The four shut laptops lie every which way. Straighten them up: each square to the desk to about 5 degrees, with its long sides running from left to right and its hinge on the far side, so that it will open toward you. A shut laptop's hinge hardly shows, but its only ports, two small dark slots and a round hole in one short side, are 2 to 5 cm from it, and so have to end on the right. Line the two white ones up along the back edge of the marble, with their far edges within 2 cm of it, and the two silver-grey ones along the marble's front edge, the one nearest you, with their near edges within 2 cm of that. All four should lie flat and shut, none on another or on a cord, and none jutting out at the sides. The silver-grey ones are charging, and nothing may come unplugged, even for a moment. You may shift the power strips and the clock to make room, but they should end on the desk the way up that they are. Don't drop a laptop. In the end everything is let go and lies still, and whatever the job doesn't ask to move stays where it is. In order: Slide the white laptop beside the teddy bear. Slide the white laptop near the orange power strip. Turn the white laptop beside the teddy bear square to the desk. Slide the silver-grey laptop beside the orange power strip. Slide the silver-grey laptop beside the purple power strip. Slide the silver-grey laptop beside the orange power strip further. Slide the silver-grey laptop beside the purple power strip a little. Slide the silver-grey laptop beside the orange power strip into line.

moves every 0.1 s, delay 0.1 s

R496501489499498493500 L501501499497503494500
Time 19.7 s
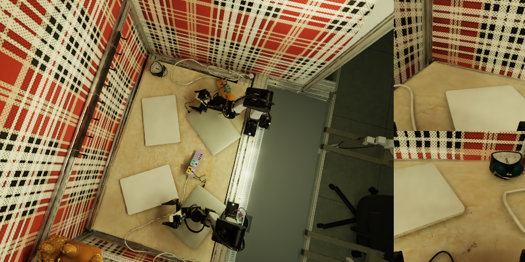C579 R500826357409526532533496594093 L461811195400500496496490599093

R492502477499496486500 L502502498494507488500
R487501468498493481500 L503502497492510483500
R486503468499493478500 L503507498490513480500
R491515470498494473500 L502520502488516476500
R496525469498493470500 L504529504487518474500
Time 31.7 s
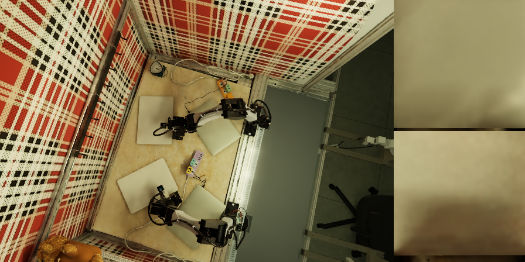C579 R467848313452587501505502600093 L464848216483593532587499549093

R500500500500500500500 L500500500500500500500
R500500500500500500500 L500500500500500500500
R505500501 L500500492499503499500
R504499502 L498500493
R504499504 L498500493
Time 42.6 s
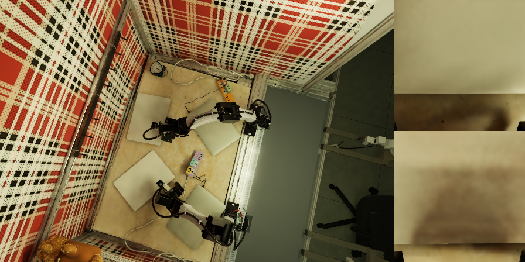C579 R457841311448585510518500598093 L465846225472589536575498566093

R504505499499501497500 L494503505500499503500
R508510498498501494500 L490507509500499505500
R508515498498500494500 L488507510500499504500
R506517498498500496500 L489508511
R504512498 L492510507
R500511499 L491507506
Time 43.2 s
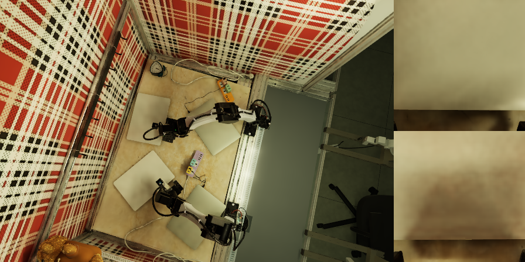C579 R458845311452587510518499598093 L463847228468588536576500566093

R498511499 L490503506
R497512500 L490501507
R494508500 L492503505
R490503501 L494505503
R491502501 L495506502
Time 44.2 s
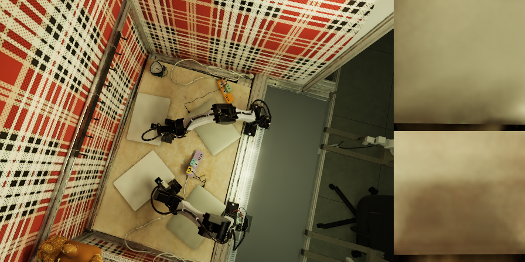C579 R457848311454588510518499598093 L461848229469589535575500566093

R494501501 L496498503
R494501501 L496498503
R494501501 L496498503
R494501501 L496498503
R494501501 L496498503
R494500501 L496498503
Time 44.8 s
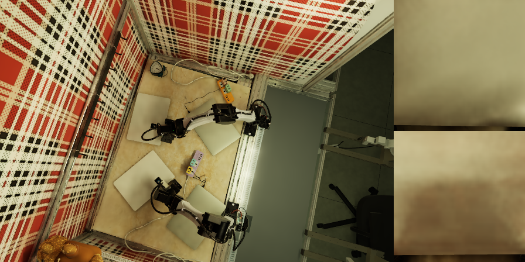C579 R457848311454588509518499598093 L461848229469589535575500566093

R494501501 L496498503
R486492506499503507500 L490489511504499507500
R478482511499506512500 L485480519507499511500
R475483511500507512500 L482480525507496511500
R472483510500508511500 L480480529508493510500
R469483510500509511500 L477480530508491510500
R468483511501510511500 L474480531508490509500
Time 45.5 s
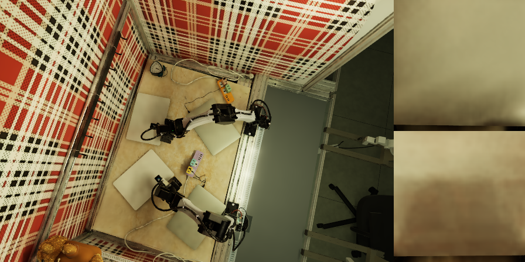C579 R454848310454588509521501598093 L461848233466588533571501570093

R475492512502509507500 L471479531507489509500
R480501513502509504500 L470479531507488509500
R484501513503508504500 L470479529507488510500
R487501513503507505500 L470479528507488510500
R489501513502506505500 L469479526506488510500
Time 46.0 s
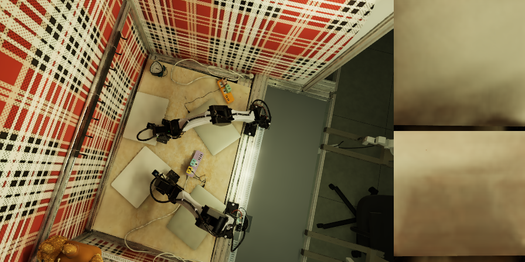C579 R451848310455588511525501597093 L457848241462588529562501578093

R489500513502506505500 L468479526506487510500
R489501513502506505500 L467479525506487510500
R489501513502506505500 L467479523506487509500
R489500513502506505500 L467479522506487509500
R489500513502506506500 L467480521505487509500
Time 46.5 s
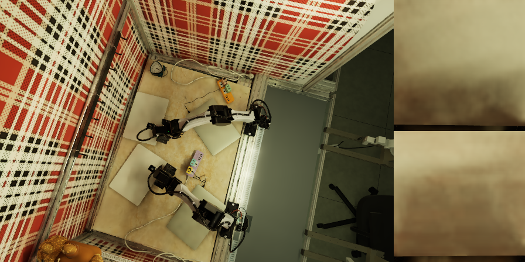C579 R451848310455589511525501597093 L452848249458588524551501586093

R489501513502506506500 L467480519505487509500
R489500513502506506500 L467479518505486509500
R490501513502506505500 L467480517504486509500
R489500513502506506500 L466480515504486509500
R489500513502506506500 L464479517504488510500
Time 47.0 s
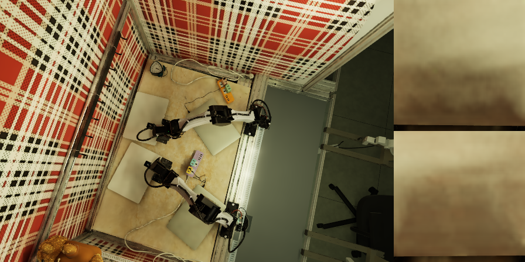C579 R451848310455589511525501597093 L447847255456588519541501591093

R489500513502506506500 L463477518505491510500
R490501513502506505500 L468477514505494511500
R489501513502506505500 L467478511504494511500
R489501513502505506500 L466478510503495510500
R489500513502506506500 L466478510503495511500
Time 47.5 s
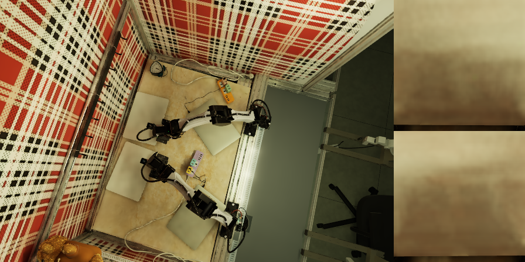C579 R451848310455589511525501597093 L442847261455588516533500594093

R490501513502506505500 L470482508503496510500
R490501513502506505500 L476486505502497508500
R489500513502506506500 L477489504502497507500
R489501513502506506500 L477491504502498507500
R489501513502506506500 L478494504502498507500
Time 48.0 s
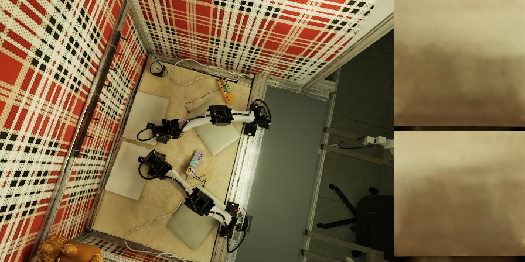C579 R451848310455589511525501597093 L439848262455588514530500595093

R489500513502505506500 L479496503501498506500
R489501513502506506500 L479498502501498506500
R490501513502506505500 L481498501501498506500
R490501513502506505500 L482498500501499506500
R490501513502506505500 L483498500501499506500
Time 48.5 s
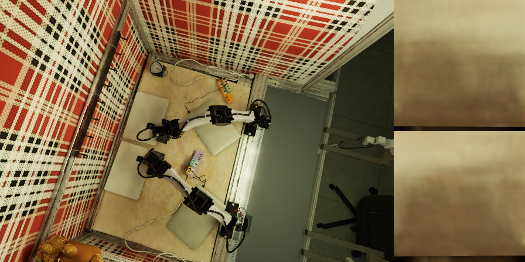C579 R451848310455589511525501597093 L438848263455588514528500596093

R490501513502505506500 L483498500501499506500
R489500513502505506500 L483498500501499506500
R490501513502506505500 L483498500501499506500
R490501513502506505500 L483498500501499506500
R489501513502506506500 L483498499501500507500
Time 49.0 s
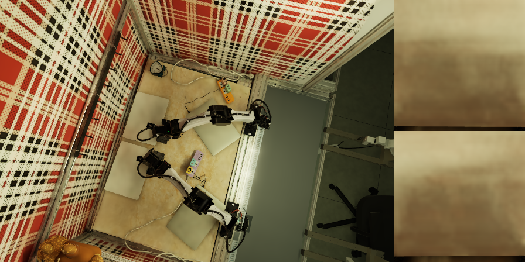C579 R451848310455589511525501597093 L438848263455588513528500596093

R489500513502506506500 L484498499501500507500
R496499506502502504500 L481498501501499506500
R504497499501499502500 L477498503501498507500
R507482499 L477498503501498507500
R510468498 L479498501501498507500
R524466495502497499460 L482498499501499506500
R538465491503494496460 L483498499501499506500
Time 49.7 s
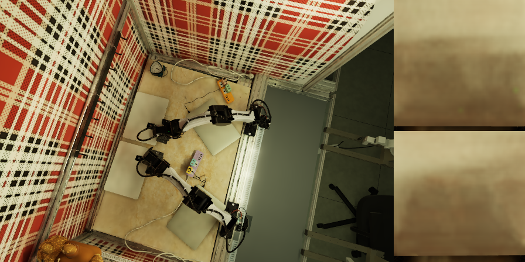C579 R452847310455588511525500597075 L436848264455588513526500596093

R548466487504491495460 L483498499501500506500
R538471487504492496460 L483498499501500506500
R539478488504491495461 L483498499501500506500
R543482490505491494481 L483498499501500506500
R553485490505490492500 L483498499501500506500
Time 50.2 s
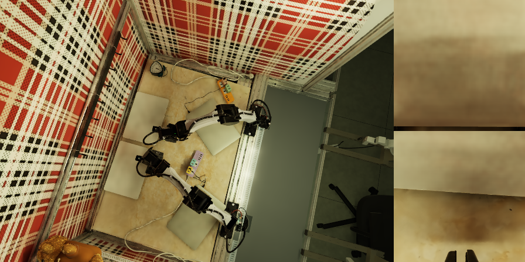C579 R463842306458590510517497599006 L436848264455588513526500596093

R541482491504492494500 L483498499501500506500
R540480490504491495500 L483498499501500506500
R543482491504491495500 L483498499501500506500
R554485490505490492500 L483498499501500506500
R543485492504492494500 L483498499501500506500
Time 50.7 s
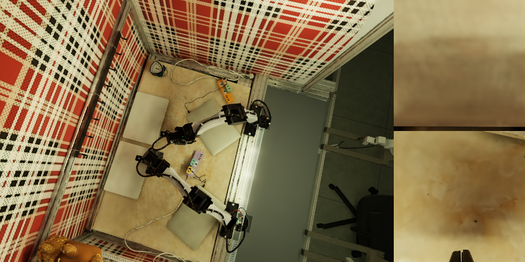C579 R479841301466593509504492600003 L436848264455588513526500596093

R542485492503491495500 L483499499501500506500
R545488493503491494500 L483498499501500506500
R554489491504489492500 L483498499501500506500
R542488492503491494500 L483498499501500506500
R543488492502491494500 L483498499501500506500
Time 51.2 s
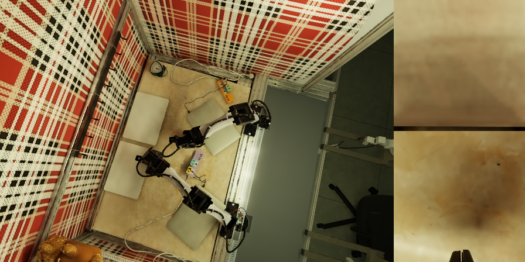C579 R492839295471595508492489599003 L436848264455588513526500596093

R547491493502491493500 L483498499501500506500
R556493492503489491500 L483498499501500506500
R546491493502491493500 L483498499501500506500
R545492494502491493500 L483498499501500506500
R547493495502491493500 L483498499501500506500
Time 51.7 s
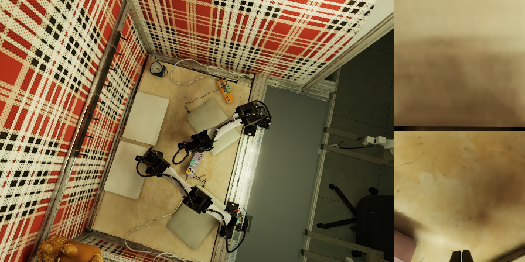C579 R504839291476597507480488597003 L436848264455588513526500596093

R555495493502489491500 L483498499501500506500
R546494495502491493500 L483498499501500506500
R545494496502491493500 L483498499501500506500
R548495497502491492500 L483499499501500506500
R556497494502489491500 L483498499501500506500
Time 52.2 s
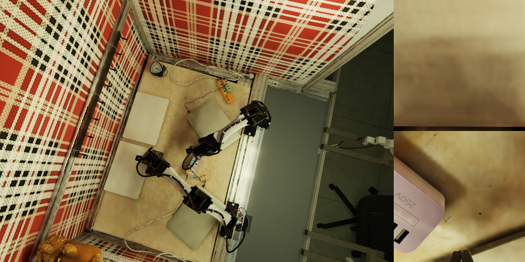C579 R518840286481598506469489594003 L436848264455588513526500596093

R546495497502492492500 L483498499501500506500
R546495499502492492500 L483498499501500506500
R548496499502492492500 L483498499501500506500
R556498498502490491500 L483498499501500506500
R547496500502493492500 L483498499501500506500
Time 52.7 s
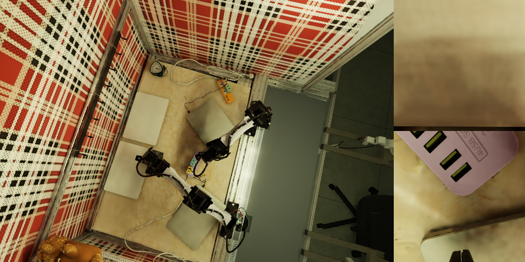C579 R532841280488599504454491588003 L436848264455588513526500596093

R542496502501495493500 L483498499501500506500
R538496504501496493500 L483498499501500506500
R540497504502495493500 L483498499501500506500
R537496504502495494500 L483498499501500506500
R533496506502497495500 L483498499501500506500
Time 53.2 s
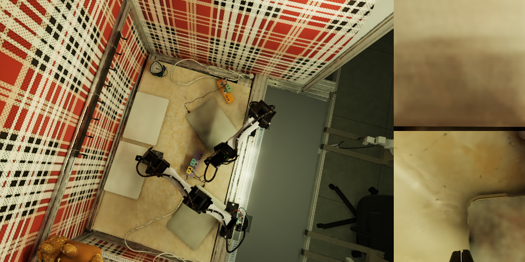C579 R543842276493600503446494584003 L436848264455588513526500596093

R529496509502498495500 L483498499501500506500
R526495510502499495500 L483498499501500506500
R522495511502500496500 L483498499501500506500
R517495515503500497500 L483498499501500506500
R513495518503500497500 L483498499501500506500
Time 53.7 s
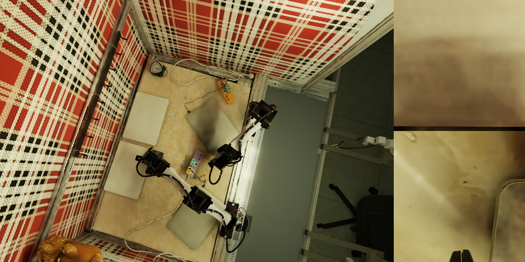C579 R547842275495600502443496582003 L436848264455588513526500596093

R510496520503501497500 L483498499501500506500
R509496521503501497500 L483499499501500506500
R510495519503500497500 L483498499501500506500
R511494516502499498500 L483498499501500506500
R512494514502499498500 L483498499501500506500
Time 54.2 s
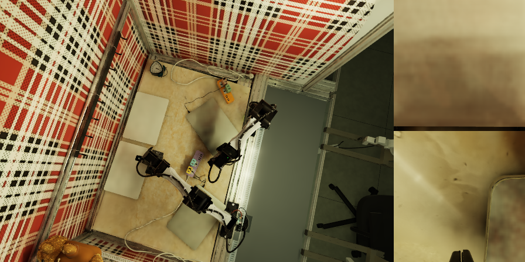C579 R546842277496600502444496583003 L436848264455588513526500596093

R513494514502499498500 L483498499501500506500
R512495513502499498500 L483498499501500506500
R512495514502499498500 L483498499501500506500
R510495511502499498500 L483498499501500506500
R507497508502499498500 L483498499501500506500
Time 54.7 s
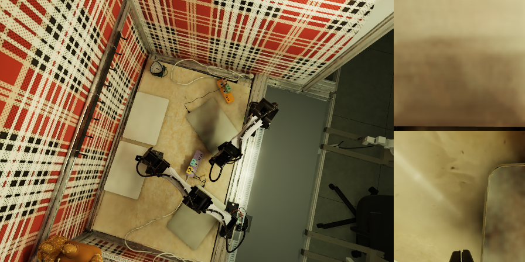C579 R548841279496600503444496583003 L436848264455588513526500596093

R504500505 L483498499501500506500
R503501503 L483498499501500506500
R501501501 L483498499501500506500
L483499499501500506500
L483499499501500506500
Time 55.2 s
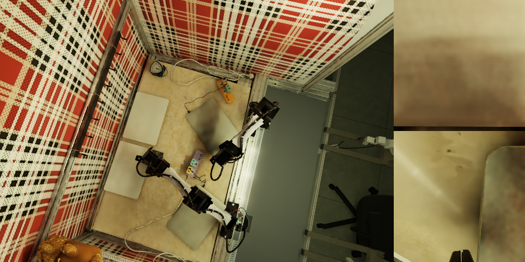C579 R550841280498600504443495582003 L436848264455588513526500596093

L483498499501500506500
R499503499 L483498499501500506500
R499506499 L483498499501500506500
R499509499 L483498499501500506500
R499511498 L483498499501500506500
R498512497 L483498499501500506500
R497513496 L483498499501500506500
R497514496 L483498499501500506500
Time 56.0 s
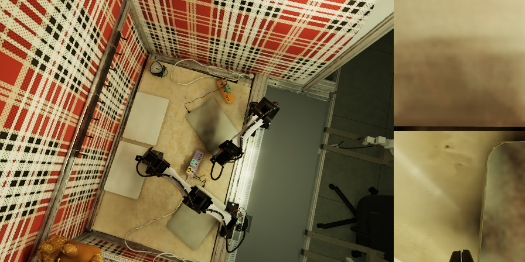C579 R550843281498600504443495582003 L436848264455588513526500596093

R497514496 L483498499501500506500
R498514496 L483498499501500506500
R498514496 L483498499501500506500
R498513497 L483498499501500506500
R498514497 L483498499501500506500
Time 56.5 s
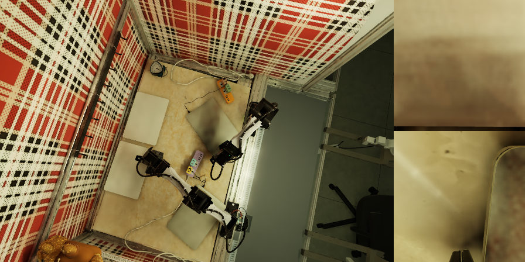C579 R550846281498600504443495582003 L436848264455588513526500596093

R498514497 L483498499501500506500
R498513497 L483498499501500506500
R498514497 L483498499501500506500
R500500500 L483498499501500506500
L483498499501500506500
